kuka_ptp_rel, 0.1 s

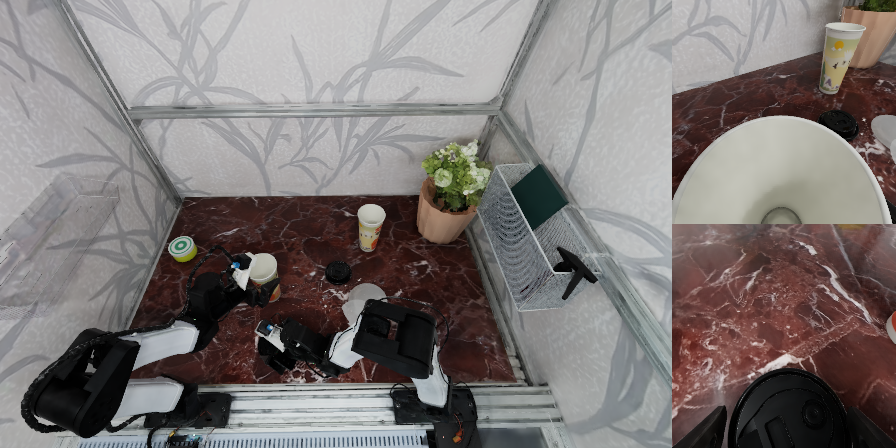R joints 69 112 40 36 2 1, 161 116 23, 32 75 -58, 92 -39 1, 86. L joints -19 77 17 43 18 5, 321 140 136, 76 -58 -28, -61 -79 0, 94. Camera -124 -66 894, 63 0 -77, -2 -100 -1

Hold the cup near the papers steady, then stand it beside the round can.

R: PTP_REL {A1 -0.08, A2 -0.02, A3 -0.07, A4 -0.01, A5 -0.07, A6 -0.04}
R: GRIP(84.9)
L: PTP_REL {A1 -0.04, A2 -0.15, A3 0.10, A4 -0.41, A5 -0.05, A6 -0.07}
